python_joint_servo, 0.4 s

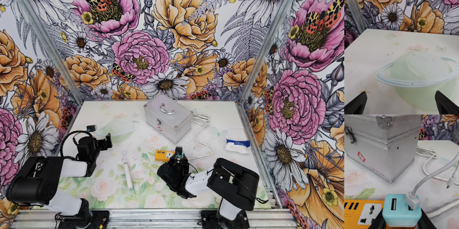R joints 61 94 26 25 62 37, 274 -114 78, 94 -12 -32, -11 -99 4, 41. L joints -1 89 20 49 -6 -3, 384 318 89, 93 9 -36, 11 -99 3, 94. Camera -130 -69 868, 65 -1 -76, 0 -100 1
right.servo_j([1.063, 1.637, 0.459, 0.435, 1.078, 0.645])
right.gripper.move(0.041)
left.servo_j([-0.016, 1.560, 0.344, 0.848, -0.108, -0.059])
left.gripper.move(0.094)

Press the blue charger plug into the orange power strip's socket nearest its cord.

right.servo_j([1.062, 1.633, 0.464, 0.449, 1.089, 0.645])
right.gripper.move(0.029)
